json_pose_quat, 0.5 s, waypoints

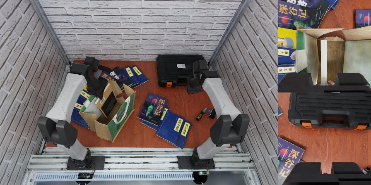R 359 -288 168, 43 1 -90, 4 -100 0, 0. L 299 228 215, 22 -21 -95, -44 -89 9, 10. Camera -118 25 928, 54 -1 -84, -1 -100 1
{"right": {"position": [0.359, -0.288, 0.168], "rotation": [0.003, -0.976, -0.019, -0.218], "gripper": 0.000}, "left": {"position": [0.299, 0.228, 0.215], "rotation": [0.079, 0.963, -0.218, 0.134], "gripper": 0.010}}

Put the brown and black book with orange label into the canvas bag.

{"right": {"rotation": [0.003, -0.976, -0.019, -0.219]}, "left": {"position": [0.291, 0.227, 0.212], "rotation": [0.086, 0.964, -0.221, 0.117], "gripper": 0.000}}
